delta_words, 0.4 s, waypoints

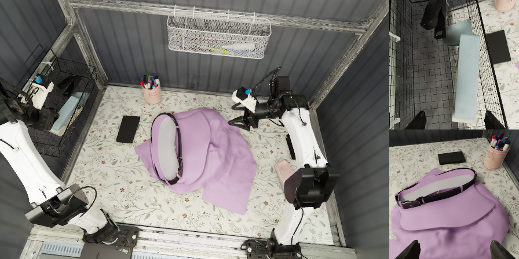R 162 687 499, -81 54 22, 27 1 96, 69. L -452 594 428, -7 77 63, 94 26 -22, 56. Camera 971, 2 85 53, 100 -3 0

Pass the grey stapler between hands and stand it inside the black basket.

R right 0 open 1 L right 7 up 1 near 1 tipnear 1 cw 1 tipright 2 open 1
